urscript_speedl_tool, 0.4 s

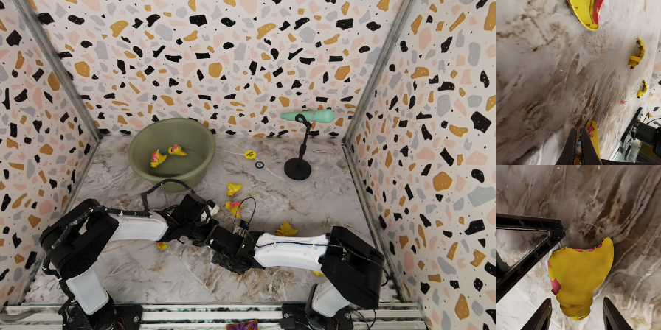R -47 836 317, -29 91 28, 89 37 -27, 49. L -58 847 391, 71 70 7, 70 -71 -8, 4. Camera 876, 2 76 65, 100 -3 0

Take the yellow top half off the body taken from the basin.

speedl(in_tool([-0.001, 0.001, -0.001, 0.00, 0.00, 0.00]), a=5) # right
rq_move(118) # right
speedl(in_tool([0.000, 0.000, 0.000, 0.00, 0.00, 0.00]), a=5) # left
rq_move(255) # left
